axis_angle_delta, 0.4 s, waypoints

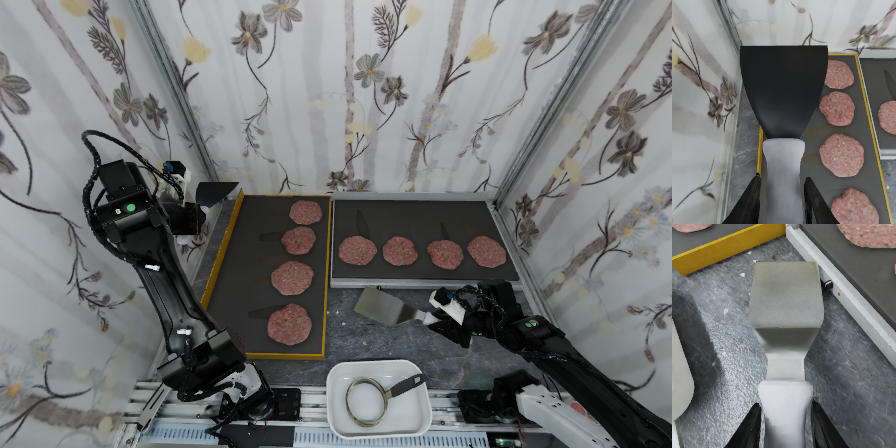R 180 -153 104, 31 66 -69, 87 -48 -6, 34. L 312 440 375, 70 -2 -71, -1 -100 1, 31. Camera -133 106 867, 65 1 -76, 1 -100 -1

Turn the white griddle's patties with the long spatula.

right position: 2.8 0.2 2.4; rotation: -0.16 -0.03 -0.99 22.5; gripper: 0.0
left position: 0.0 0.0 0.0; rotation: 0.34 0.71 -0.61 0.3; gripper: 0.0
